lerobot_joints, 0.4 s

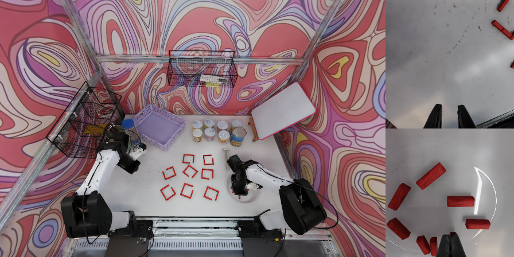R joints 24 83 41 -51 -1 114, 176 -222 22, -7 -1 -100, -100 1 7, 0. L joints 5 79 63 -67 5 37, 251 312 132, 13 -8 -99, -52 -85 0, 19. Camera -101 17 896, 63 0 -78, 0 -100 1
{"right_j1.pos": 24.0, "right_j2.pos": 83.3, "right_j3.pos": 40.5, "right_j4.pos": -51.4, "right_j5.pos": -1.1, "right_j6.pos": 114.2, "right_grip.pos": 0, "left_j1.pos": 5.0, "left_j2.pos": 79.1, "left_j3.pos": 62.8, "left_j4.pos": -67.0, "left_j5.pos": 5.0, "left_j6.pos": 36.6, "left_grip.pos": 20}

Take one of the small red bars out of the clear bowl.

{"right_j1.pos": 24.2, "right_j2.pos": 83.4, "right_j3.pos": 42.1, "right_j4.pos": -53.6, "right_j5.pos": -1.8, "right_j6.pos": 114.3, "right_grip.pos": 21, "left_j1.pos": 5.0, "left_j2.pos": 79.1, "left_j3.pos": 62.8, "left_j4.pos": -67.0, "left_j5.pos": 5.0, "left_j6.pos": 36.6, "left_grip.pos": 20}
